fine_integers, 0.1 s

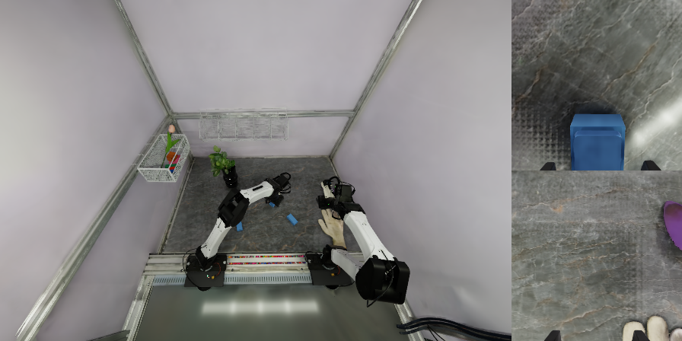R 287 -319 140, 62 6 -78, 9 -100 0, 47. L 339 -67 31, 19 -15 -97, -62 -78 0, 54. Camera -117 55 900, 63 0 -78, -1 -100 0
28738,-31889,13992,-29321,-1266,-10290,4698,33943,-6720,3105,28726,-10083,3492,5448

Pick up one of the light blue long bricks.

28721,-31876,13977,-29322,-1280,-10278,4828,33912,-6477,1993,28745,-10100,3449,5402
